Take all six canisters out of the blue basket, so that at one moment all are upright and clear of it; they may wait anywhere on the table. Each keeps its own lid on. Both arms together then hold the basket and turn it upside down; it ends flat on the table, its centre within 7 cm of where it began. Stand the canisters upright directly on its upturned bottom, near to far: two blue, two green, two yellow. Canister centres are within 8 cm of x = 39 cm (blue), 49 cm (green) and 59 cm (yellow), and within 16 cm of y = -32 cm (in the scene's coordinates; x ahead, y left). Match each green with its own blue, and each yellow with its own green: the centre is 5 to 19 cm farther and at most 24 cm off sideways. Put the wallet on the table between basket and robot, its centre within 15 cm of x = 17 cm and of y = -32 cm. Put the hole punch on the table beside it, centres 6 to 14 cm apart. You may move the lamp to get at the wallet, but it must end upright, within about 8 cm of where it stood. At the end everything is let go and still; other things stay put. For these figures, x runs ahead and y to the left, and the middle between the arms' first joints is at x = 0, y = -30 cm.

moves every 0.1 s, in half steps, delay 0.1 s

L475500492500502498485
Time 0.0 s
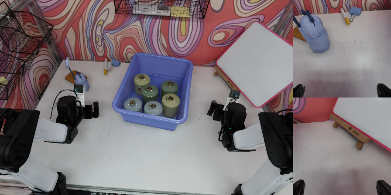C550 R588667380523534591597498476093 L432668384504542591600506493093

L451502486500504498485
L432502479500506498492
L432496477502510498500
L444494476504514498500
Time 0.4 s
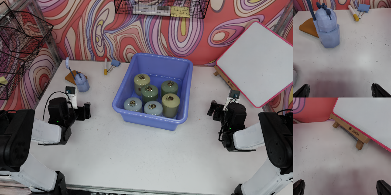C550 R588667380523534591597498476093 L422669382502543590600505496079

L448496476502518496500
L450498474502520496500
L450498474502520496500
L452496475502520498500
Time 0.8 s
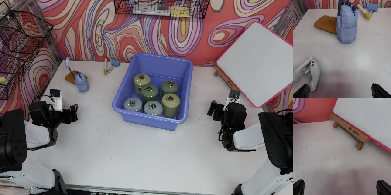C550 R588667380523534591597498476093 L409670378504542590600502495079

L454494479502522498500
L475492492504520498500
L475492494504518498500
L477498492502518498500
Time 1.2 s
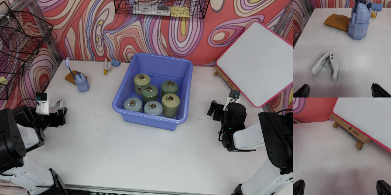C550 R588667380523534591597498476093 L400669375508542591600501491079

L467498490502514498500
L480496495502512498500
L490496497502512498500
L490498497500512498500
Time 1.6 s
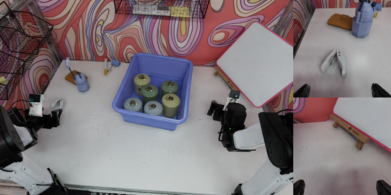C550 R588667380523534591597498476093 L395669373511541591599500488079

L482498497500510498500
L482498497500508498500
L488498497502508498500
L488498495502508496500
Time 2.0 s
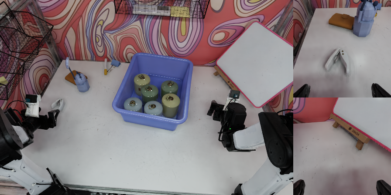C550 R588667380523534591597498476093 L392669372513541590599499486079

L486498497502508498500
L488496499502508498500
L494496500502508498500
L500496502500506498500
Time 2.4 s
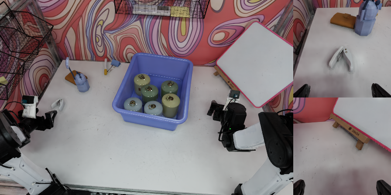C550 R588667380523534591597498476093 L390670371514541590599499485079

L500496502
L500496502
L500494504
L500494502
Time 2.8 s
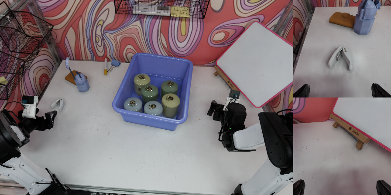C550 R588667380523534591597498476093 L390670371515541590599498484079

hold
hold
hold
hold
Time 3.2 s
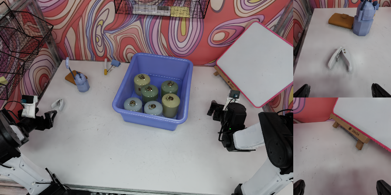C550 R588667380523534591597498476093 L390669372517541590598498482079

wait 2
R500470500 L501504514
R500440500 L504508528
R500410502 L507512538
R500422506 L504508532
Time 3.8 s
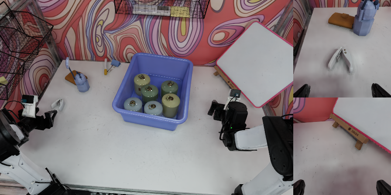C550 R588663379523534591597499476093 L390671373518541589598497482079

R500436502 L502506532
R500450496490500501500 L499504536502494502500
R500430496492500501500 L501508544502494502500
R500436500 L500506534502494502500
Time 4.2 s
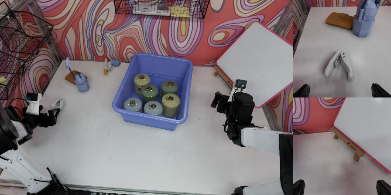C550 R588651380523532592597499476093 L392672378519541589598497481079

R486440499494494498500 L501506538502492502500
R472450496486488495500 L501508544502492504500
R470452496488486495500 L501508544502492502500
R448458496489476493500 L501514546502492502500
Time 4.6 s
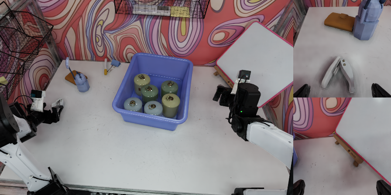C550 R587640380522534592597498478093 L393675383519541589598497481079

R431482495483468489500 L502518550502492502500
R411502494479460487500 L501530544502492502500
R406502497481456487500 L500540534502492502500
R406504497483456487500 L497546518502492502500
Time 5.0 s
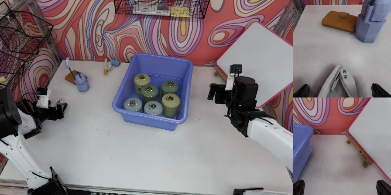C550 R576638380510540591599493493093 L394679389519542589598497481079

R406506497483456487500 L495548514504492504500
R404508499481454485500 L497530510504494504500
R406512499481454485500 L502528502498494500500
R406512497481454485500 L506528494492494497500
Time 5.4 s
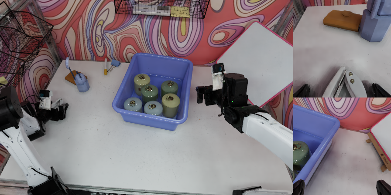C550 R562639380492547588598487515093 L393683392517537591598500482079

R405512495481454487500 L505528492490494497500
R405512493481454487500 L505528492490494497500
R405512493481454487500 L505528492490494497500
R405512491481452487500 L507528491492494497500
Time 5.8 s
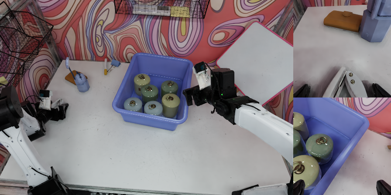C550 R548641380477556579591484538093 L393683392517537591598500482079

R405514491481452487500 L507528491492496497500
R405514489481452487500 L505526488490496497460
R405514487481452487500 L505526488490498497460
R405516485479452487500 L505526486490498497460
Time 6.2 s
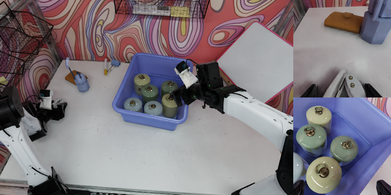C550 R533643380464565567579483558093 L393683393515536592599500483050

R407516485479452487500 L503526486490498497460
R409518483479454487500 L503526484490498497469
R410518480479452487500 L503526486490500497471
R410520476477452486500 L503524486490500497471
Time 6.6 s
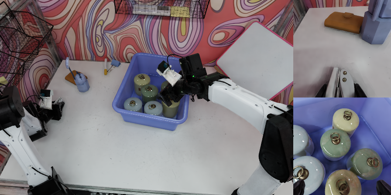C550 R519645381455572553563484576093 L393683393515536592599501484031

R410520476477452486500 L503524486490500497471
R422520474477456488500 L505494486490500497490
R436520471477462490500 L507464483490500497490
R446520470479466489500 L509436483490500497490
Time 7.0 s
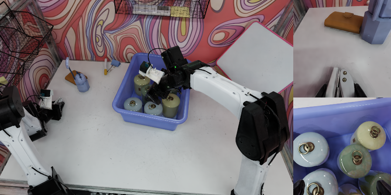C550 R505646381451579537545487588093 L393683393515538592599500484031

R462516473483474491500 L507438489496502496490
R452518473481470491500 L521422490504508502490
R442518474479466489500 L537408487512514503490
R446516478481468491500 L535406491516514505490
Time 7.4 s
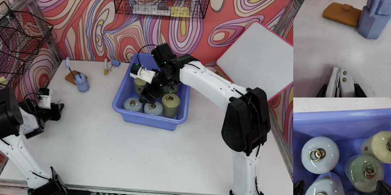C550 R497648381450583526533490594093 L395681388515547587599494486031

R442524468477464490500 L549410488521520507490
R439528460473460486500 L561426482521524507490
R454520467477468490500 L580438470520528505490
R483526455477478492500 L584434472523532506490
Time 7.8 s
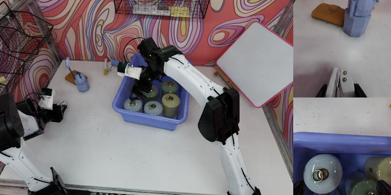C550 R485648383449585516518492598093 L403677382520550585598493481031

R512528447475488490500 L582428476527532506490
R511512463484492495500 L580426476529532506490
R504508472488494497500 L582430474528532504490
R502504478490496499500 L584432472526532504490
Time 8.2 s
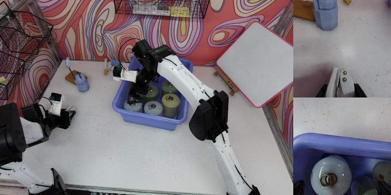C550 R484651379452587508511498599093 L416676374530550582595493470031

R501502484492496501500 L582434474526530502490
R499502492 L584436472526530502490
L584438472526530500490
L582440470526530500490
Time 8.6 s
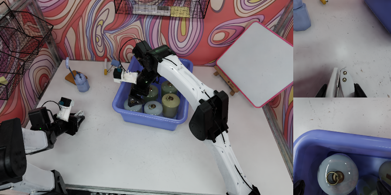C550 R485651377452588503510502600093 L428674367539549578591493459031

L580440472524528500490
L580442472524526498490
L580444470522526498490
L578448468520522497490
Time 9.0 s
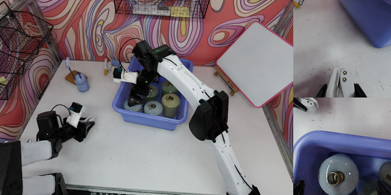C550 R484651377452588503509502600093 L442673359550548572584495446031

L574450471520520495490
L574450471520520495490
L574452473518518493490
L574448473518518493490
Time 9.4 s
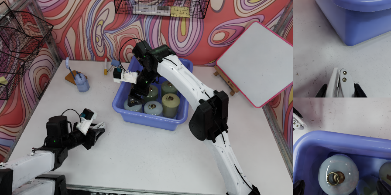C550 R484651377452588503509502600093 L454672351559548565576496435031

L574448473517516491490
L574448475517514491490
L574448475517514489490
L575448477517514489490
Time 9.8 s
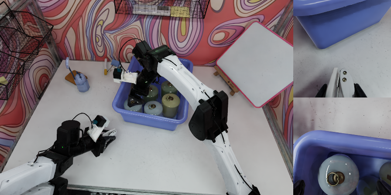C550 R484651377452588503509502600093 L467672342566549557567497426031

L575444477517512487490
L577440478519512483490
L581434480519512481490
L585428484518512477490
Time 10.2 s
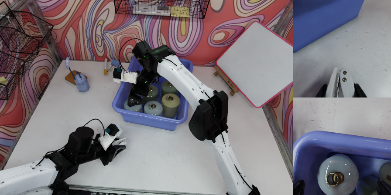C550 R484651377452588503509502600093 L478673334571552548557498418030

L589420486520512474490
L597408489520512470490
L606396492522512466490
L610390492521512462490
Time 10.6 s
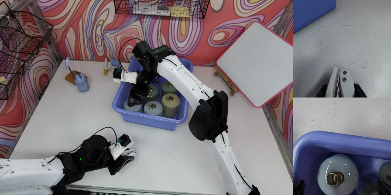C550 R484651377452588503509502600093 L487677325572557539548499412030

L611394488519512463490
L611398484515514463490
L613398482513514461490
L615398478511516461490
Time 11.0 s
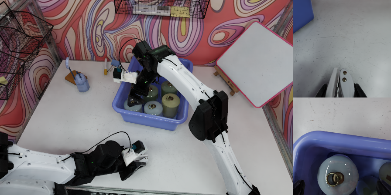C550 R484651377452588503509502600093 L499676319576557533539501408030

L616398474509516461490
L618400469507518461490
L618402467507518461490
L616406466505518462490
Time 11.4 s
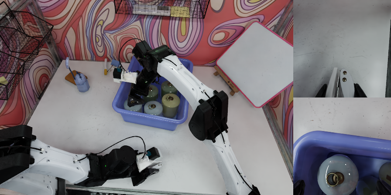C550 R484651377452588503509502600093 L511675312579556525529502404030

L610424466503516462490
L604442468503516462490
L583466482501512464490
L568472491501508462490
